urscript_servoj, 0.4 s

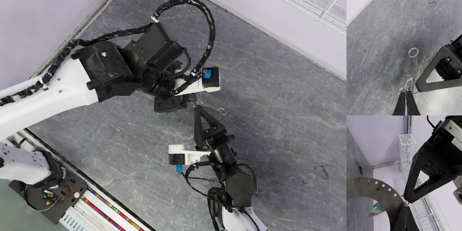R joints 39 119 46 88 -22 -75, 346 59 184, 46 86 23, 2 -27 96, 2. L joints -24 91 81 -45 18 27, 358 93 206, 37 -51 -78, -83 -56 -3, 2. Camera 169 7 769, 22 16 -96, 58 -81 0
servoj([0.6762, 2.0766, 0.7963, 1.5300, -0.3893, -1.3177]) # right
rq_move(251) # right
servoj([-0.4141, 1.5834, 1.4215, -0.7876, 0.3172, 0.4664]) # left
rq_move(251) # left

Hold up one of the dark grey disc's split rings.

servoj([0.6752, 2.0802, 0.7827, 1.4981, -0.3751, -1.3142]) # right
rq_move(255) # right
servoj([-0.4153, 1.3765, 1.0532, -0.3014, 0.3190, 0.3096]) # left
rq_move(255) # left
